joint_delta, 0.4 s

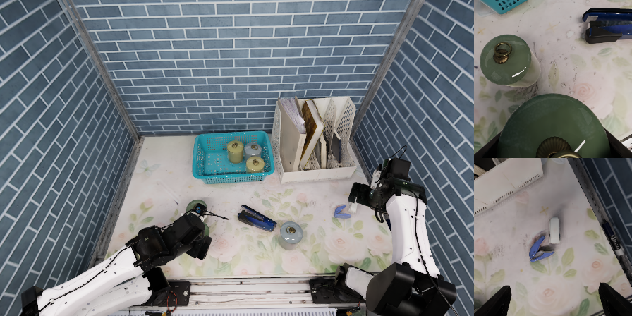R joints -25 66 61 -59 1 1, 244 -415 173, 37 -17 -91, -42 -91 0, 90. L joints -54 43 38 -55 -15 -21, 152 174 130, 49 -23 -84, -47 -88 -4, 80. Camera -125 29 883, 63 1 -78, -1 -100 -2

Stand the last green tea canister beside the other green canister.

L540468382654519540486
